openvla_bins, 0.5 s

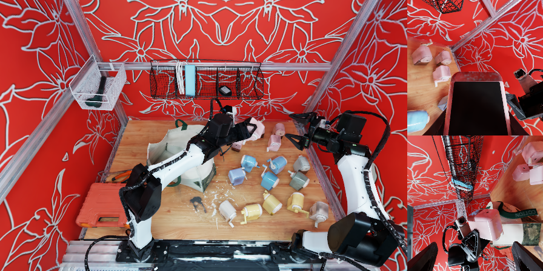R 335 -35 723, -72 -36 60, 10 79 60, 87. L 188 -28 772, 82 -26 51, 46 -21 -86, 55. Camera 880, 0 -65 -76

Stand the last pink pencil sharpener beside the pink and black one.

116 121 122 151 127 113 245 132 128 127 101 154 87 41
